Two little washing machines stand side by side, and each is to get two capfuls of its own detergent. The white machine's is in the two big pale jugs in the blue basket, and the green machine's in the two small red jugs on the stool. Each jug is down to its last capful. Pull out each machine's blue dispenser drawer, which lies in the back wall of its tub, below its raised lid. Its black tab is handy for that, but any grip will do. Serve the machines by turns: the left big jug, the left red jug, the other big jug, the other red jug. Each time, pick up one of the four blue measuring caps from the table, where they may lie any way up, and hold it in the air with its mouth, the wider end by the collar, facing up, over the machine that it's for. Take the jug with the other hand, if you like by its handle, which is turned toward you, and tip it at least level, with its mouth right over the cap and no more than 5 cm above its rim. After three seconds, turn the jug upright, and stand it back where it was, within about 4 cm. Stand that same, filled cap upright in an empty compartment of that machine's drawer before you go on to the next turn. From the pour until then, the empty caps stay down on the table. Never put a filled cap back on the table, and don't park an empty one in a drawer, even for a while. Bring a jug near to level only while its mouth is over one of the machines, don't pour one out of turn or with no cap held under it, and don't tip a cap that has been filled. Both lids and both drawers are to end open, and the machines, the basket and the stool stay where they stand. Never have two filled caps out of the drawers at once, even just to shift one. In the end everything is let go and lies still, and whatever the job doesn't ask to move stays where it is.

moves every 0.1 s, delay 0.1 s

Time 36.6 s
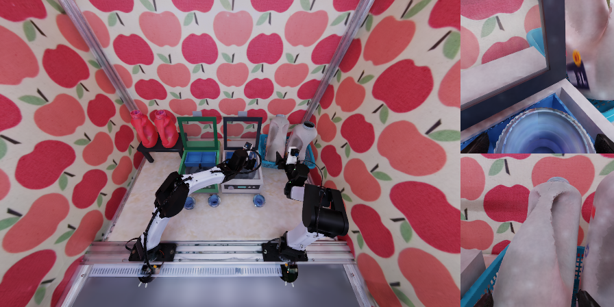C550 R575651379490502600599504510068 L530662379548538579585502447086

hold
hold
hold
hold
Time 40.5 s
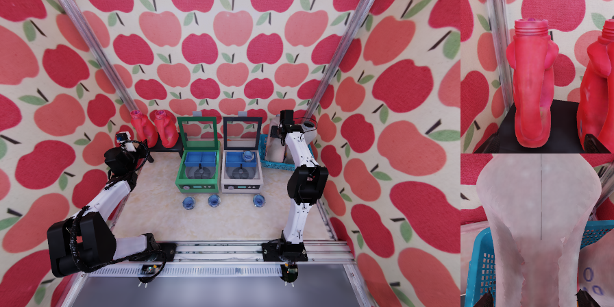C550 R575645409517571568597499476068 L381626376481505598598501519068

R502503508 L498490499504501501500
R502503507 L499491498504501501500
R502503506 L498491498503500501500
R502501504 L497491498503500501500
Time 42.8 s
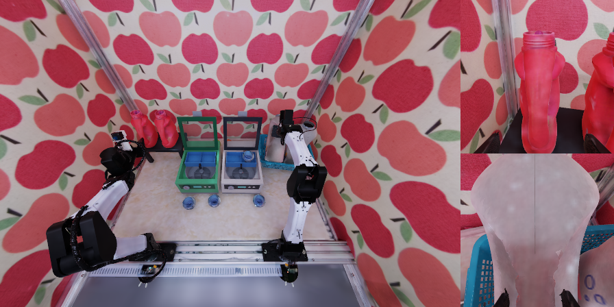C550 R575646411518570569597500475042 L380622376481501598598502519068

R499501499499499500460
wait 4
R498476511510500500490
R497450522521500499490
R495438520527500498490
R493426517532499497490
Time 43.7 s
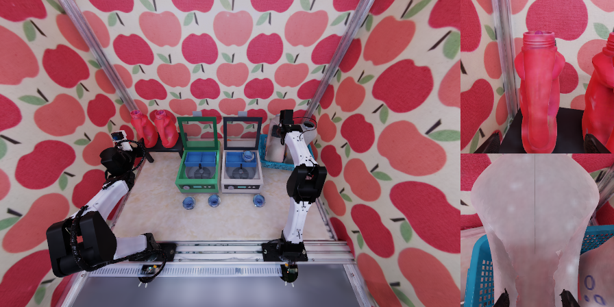C550 R575645412518569570597500475042 L380622376481501598598502519068

R493425510533499496490
R494423501534499496490
R493420497535499496490
R493419494536499495490
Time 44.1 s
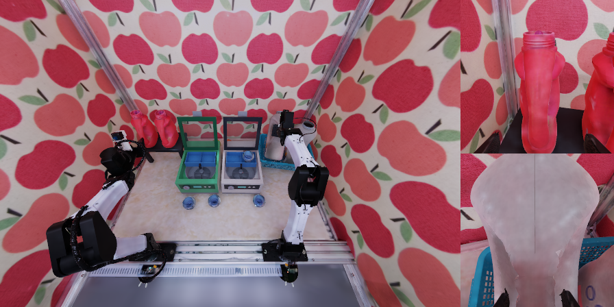C550 R575642412518559578597502476042 L380622376481501598598502519068

R493420493536499495490
R494423491537499495490
R494426489537500495490
R494428487537500496490
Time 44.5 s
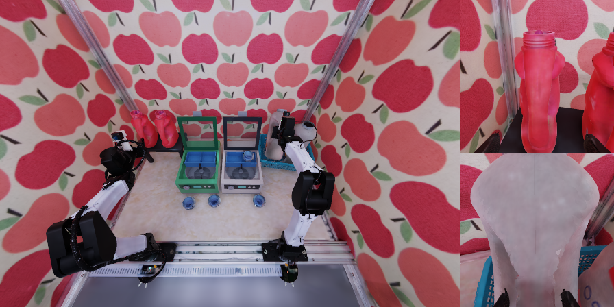C550 R574639409518547586598502478042 L380623376481501598598502519068

R493428486538500496490
R493427484539499496490
R493428481539500496490
R493428479540500496490
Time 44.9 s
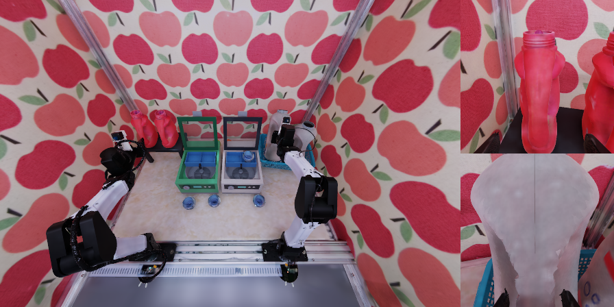C550 R573640405518537591598503479042 L380623376481501598598502519068

R493430478540500496490
R493432477539499496490
R494437477537499496490
R494441476535499496490
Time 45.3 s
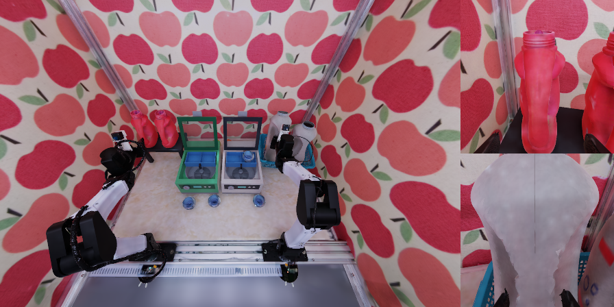C550 R572642400518524595598503481042 L380623376481501598598502519068

R493446477533499497490
R492449477532499497490
R492453478530499498490
R493457480528499498490
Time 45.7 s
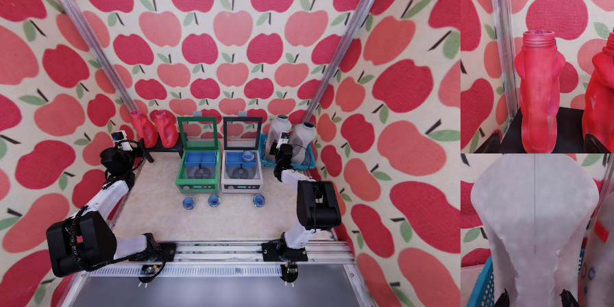C550 R572647395518515597598502482042 L380623376481501598598502519068

R494469483522499498490
R494482486516499498490
R494481490514499499490
R494480493512499499490
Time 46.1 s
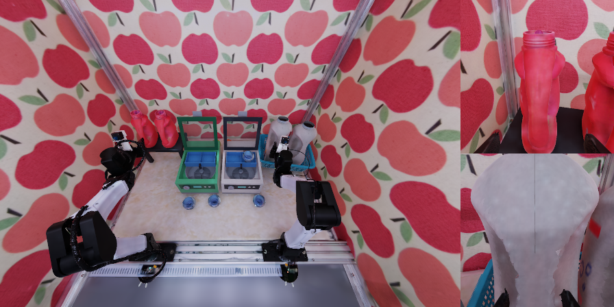C550 R571648391517508598598502482042 L380623376481501598598502519068

R494476494512499499490
R494473495513499500490
R495473494513499500490
R495472494513499500490
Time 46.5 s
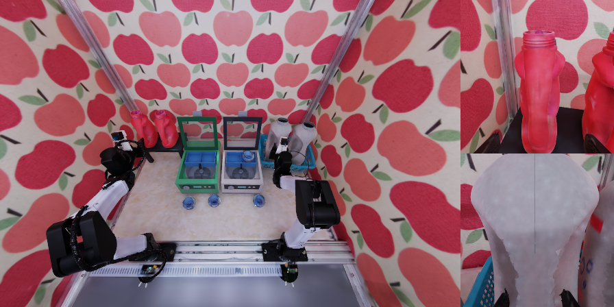C550 R571649391517508598598502482042 L380623376481501598598502519068

R495472495512500500490
R496473497511500500490
R499473497511500500490
R502474497510501500490
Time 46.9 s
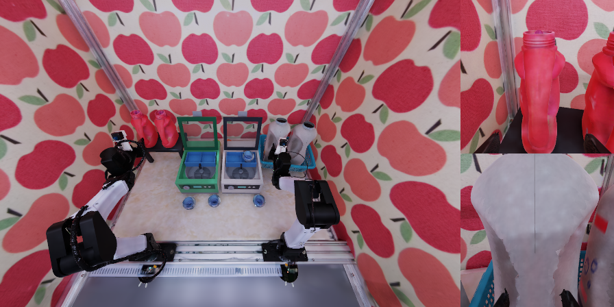C550 R569648390516506599599502484042 L380623376481501598598502519068

R503476498509501500490
R503480498507501500490
R502484498506501500490
R501488499504500500490
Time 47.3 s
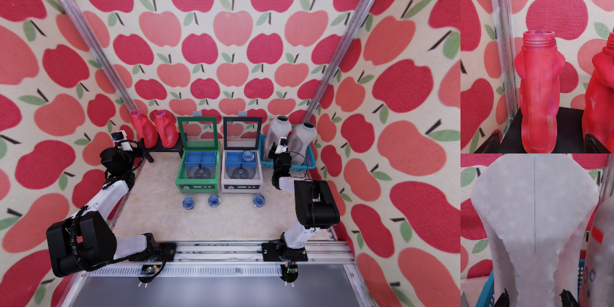C550 R569644390516500599599503484042 L380623376481501598598502519068

R500494500
hold
R499502501
R499502501
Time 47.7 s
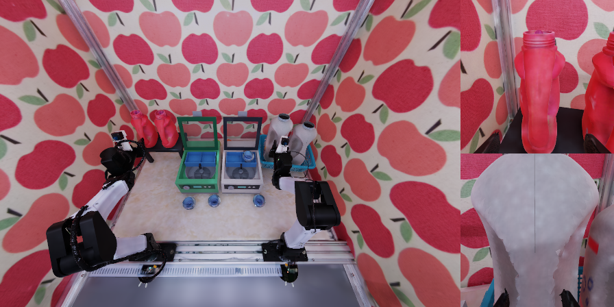C550 R569642390517497599599504483042 L380623376481501598598502519068

R499502501
R499502501
R499502501
R499502501
R500502501
R500502501
R500502501
R500504500502498500490
R501506500506496499490
R503514500505497499490
R506525500503498499490
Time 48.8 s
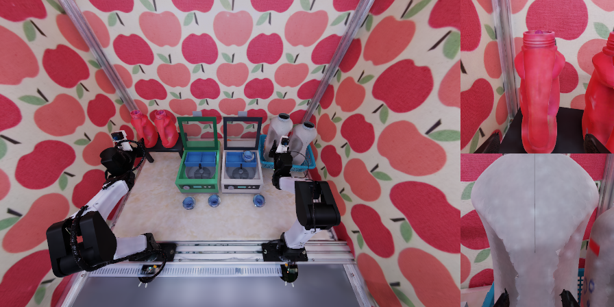C550 R569641390515494599599504485042 L380623376481501598598502519068

R506535500498499500490
R505536500496499500490
R503526499
R501516499
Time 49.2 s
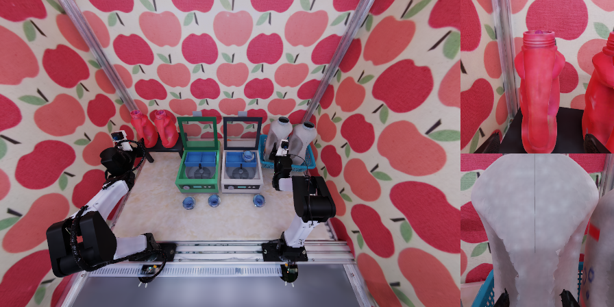C550 R571648390515496599599503485042 L380623376481501598598502519068

R501510498
R501509499
R501511499
R501512499
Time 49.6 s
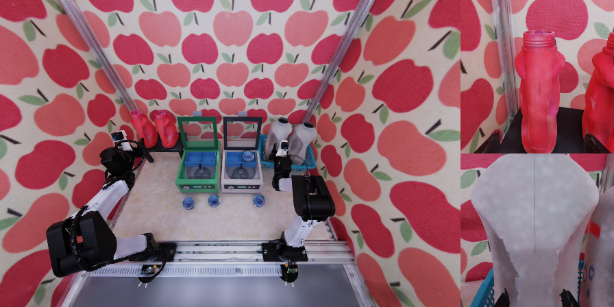C550 R571648390515495599599503486042 L380623376481501598598502519068

R501511499499500500527
R501509499499500500527
R500504499500500500524
R500516501494500500500
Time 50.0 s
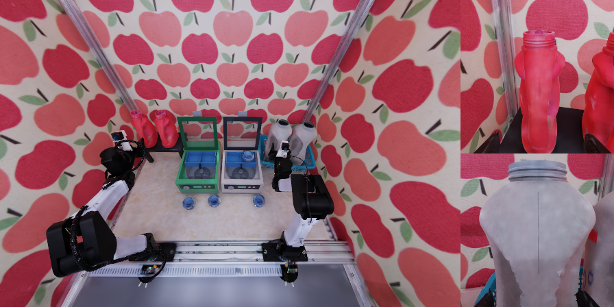C550 R571646389514488598599504486067 L380623376481501598598502519068

R500523502490500500500
R501525503490500500500
R501525503490500501500
R501523502491500500500
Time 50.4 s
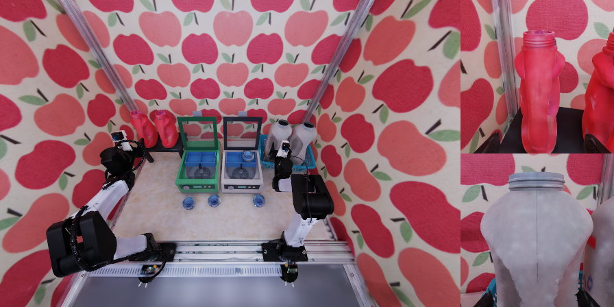C550 R571646389514488598599504486068 L380623376481501598598502519068

R500518502492500500500
R500512501495500500500
R500506501
R500503485498501502500
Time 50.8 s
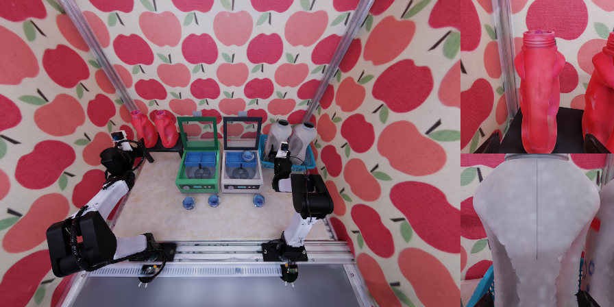C550 R571651390514495599599503486068 L380623376481501598598502519068

R500503470498503503500
R502509457493507510500
R504503454493512517500
R510503468490518526500
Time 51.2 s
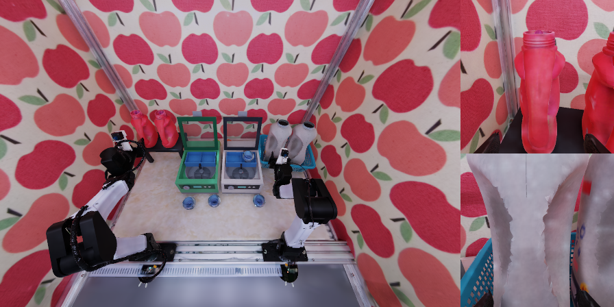C550 R572659380517506598598506483068 L380623376481501598598502519068

R513513481486521532500
R516520491484523537475
R514520494484523539475
R510516491485523540486
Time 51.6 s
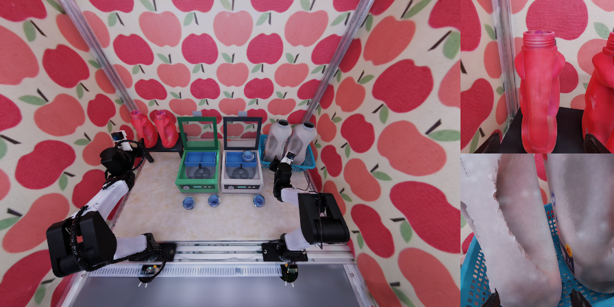C550 R575663374528526592589530465051 L380623376481501598598502519068

R507514486486523541500
R505512482485524540500
R505512478484524539500
R503508476482524537500
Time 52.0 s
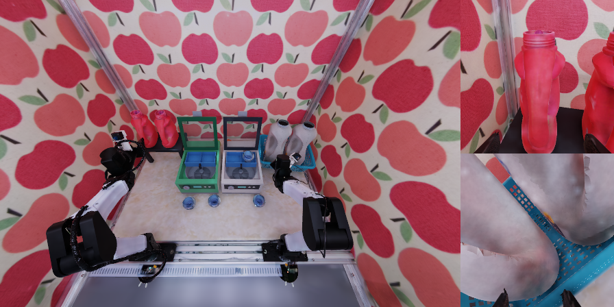C550 R576668372530552580563552442044 L380623376481501598598502519068

R502505474481523536500
R500500475479523535500
R497500475477523535500
R497501477476521533500
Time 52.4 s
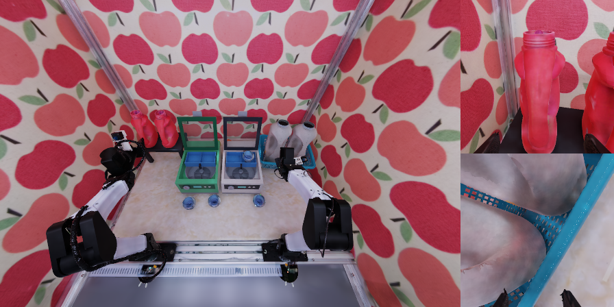C550 R577668368524574563528557423044 L380623376481501598598502519068

R497503477475520531500
R497501479478517527500
R498498484481515524500
R501495491487511517500
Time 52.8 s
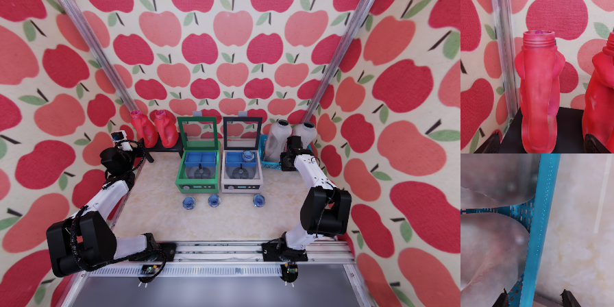C550 R579668365510590543497543410044 L380623376481501598598502519068

R504492498492509512500
R502493499495505506500
R500494498497503503500
R499495497
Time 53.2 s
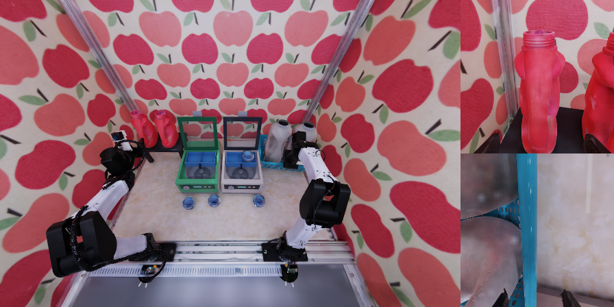C550 R580667365502594535484535408044 L380623376481501598598502519068

R500495497
R501494499
R501494500
R501495501
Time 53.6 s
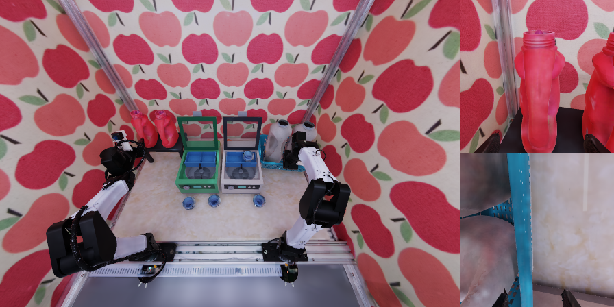C550 R579667364501594533483533407044 L380623376481501598598502519068

R501497501
hold
hold
hold
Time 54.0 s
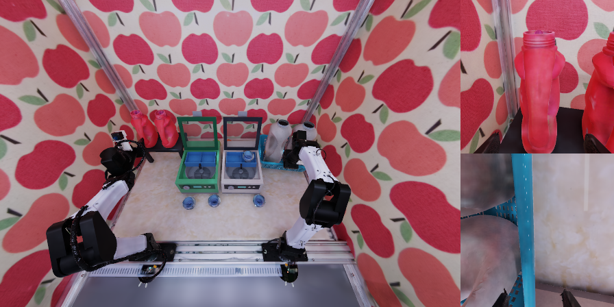C550 R579666365501594533483533407044 L380623376481501598598502519068

hold
R504508509502500499500
R508516518504500499500
R509523520503500499500
R509527517
R506524511
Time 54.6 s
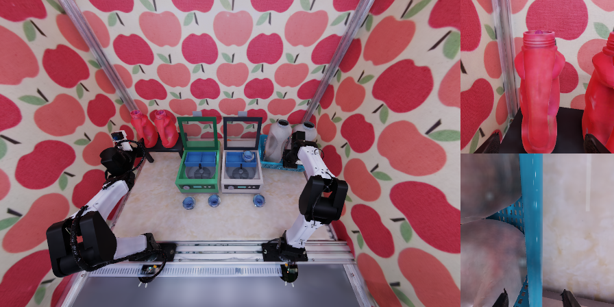C550 R581671369501594534482534408044 L380623376481501598598502519068

R504521507
R503519505501499499500
R502519504499499500500
R502516502
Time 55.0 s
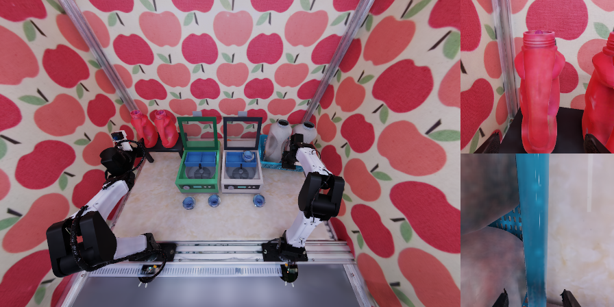C550 R581676371502594534482534408044 L380623376481501598598502519068

R502511500
R502506500
R502504500
R502504500501499499464
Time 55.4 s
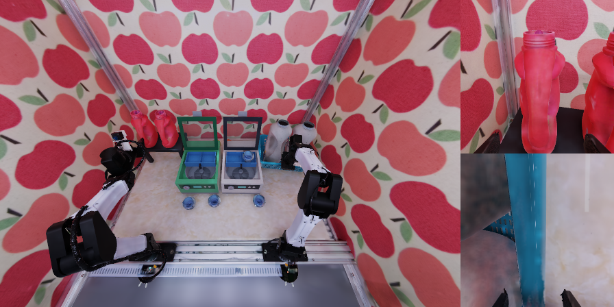C550 R582678371501594533482533407044 L380623376481501598598502519068

R501504499501499499464
R501503499501499499482
R501503498500500500493
R501503498500501500493
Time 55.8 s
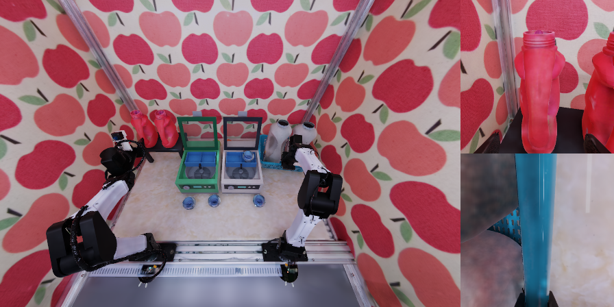C550 R582678371501594534484534407015 L380623376481501598598502519068

R501503498500501500493
R501503498
R501503498
R501503498
R501503498
R502503496500499500490
R503503493500496500490
R504503491500495500490
R505503488500495500490
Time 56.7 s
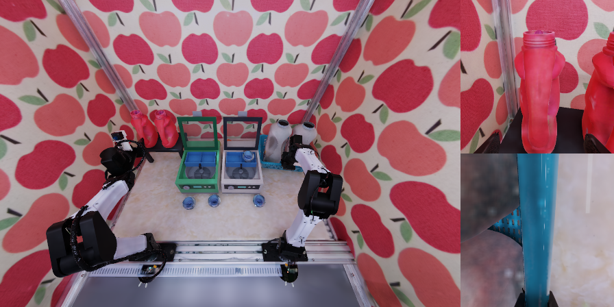C550 R582678371501594534485534407015 L380623376481501598598502519068

R505503487500495500490
R506503486499495500490
R506503485499495500490
R506503485498495500490
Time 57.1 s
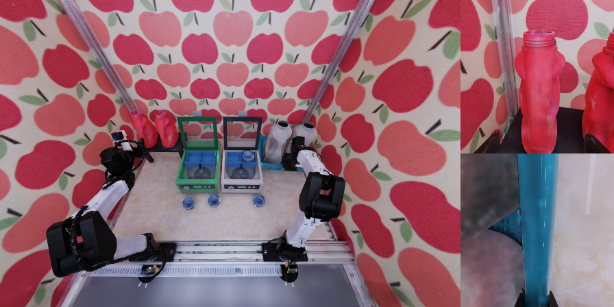C550 R583678369500594535489535407015 L380623376481501598598502519068

R506503484498495500490
R506503483498495500490
R506503482498495500490
R506503482498495500490
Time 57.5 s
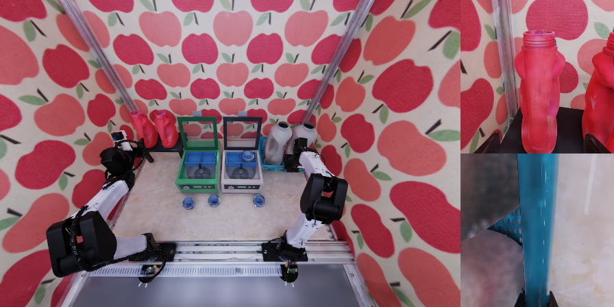C550 R584678367498593536494536407016 L380623376481501598598502519068

R507503482497497500490
R507504482497498501490
R505504484497499501490
R504504485497500501490
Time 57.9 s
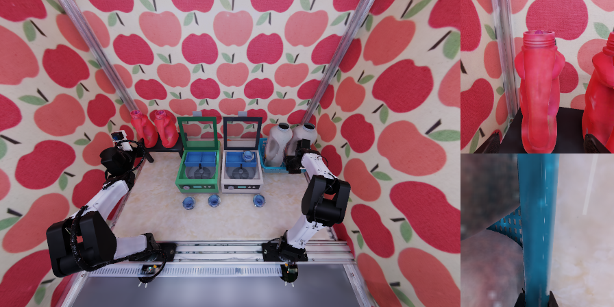C550 R586678365496593536498536407016 L380623376481501598598502519068

R503504487497501500490
R502503488497501500490
R502503488497501500490
R502504488497501500490
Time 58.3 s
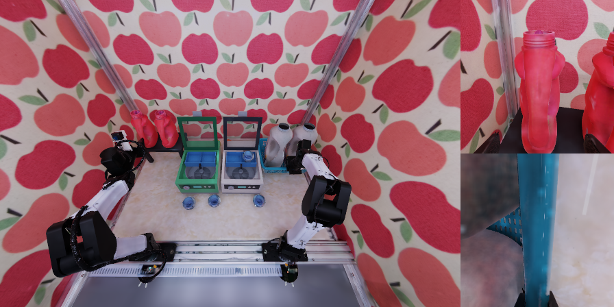C550 R586678365496593537499537407016 L380623376481501598598502519068

R502504488497501500490
R501503490497501500490
R501503493497501500490
R500503495497501500490
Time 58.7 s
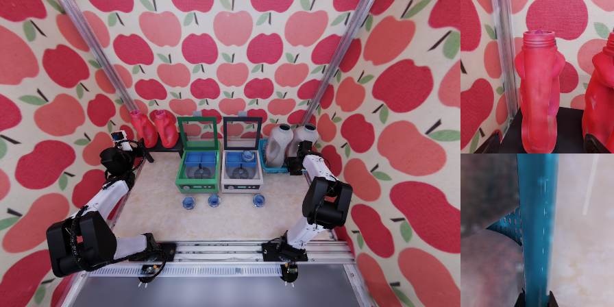C550 R586678363496593537498537407016 L380623376481501598598502519068

R500503495497501500490
R500503495497501500490
R500503495497501500490
R500503495497501500490
R500503495497501500522
R500503495497501500522
R500502496497501500517
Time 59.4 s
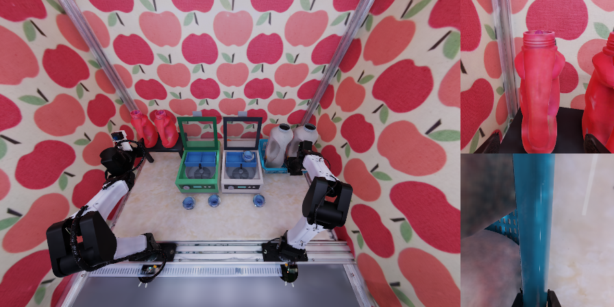C550 R587679362496594535498535406027 L380623376481501598598502519068

R499499503
R499499504
R499498504
R499498504
R499498504
R497487494499499501500
R496475483496498502500
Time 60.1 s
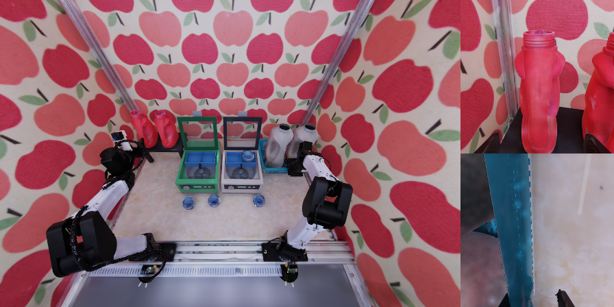C550 R587679361497594533497533406036 L380623376481501598598502519068

R496458483500496499500
R496444486505494496500
R478442487515484488500
R461446491524474481500
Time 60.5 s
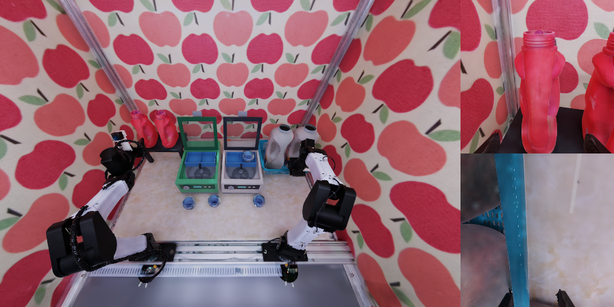C550 R586671356497596529499529404036 L380623376481501598598502519068

R441458486526466478540
R432466487526463477540
R435467490527463477540
R436467491528464477520
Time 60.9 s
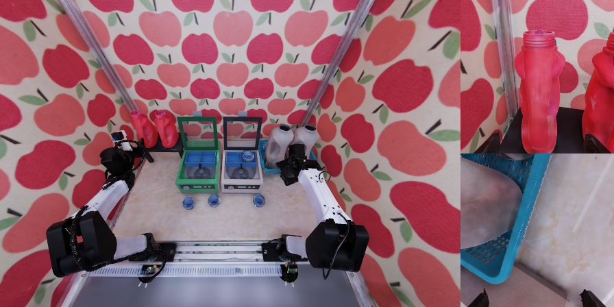C550 R567661345503589545536541416079 L380623375481501598598502519068

R435465492530465478511
R434465492531465479500
R431468491531465481500
R429471490532465483500
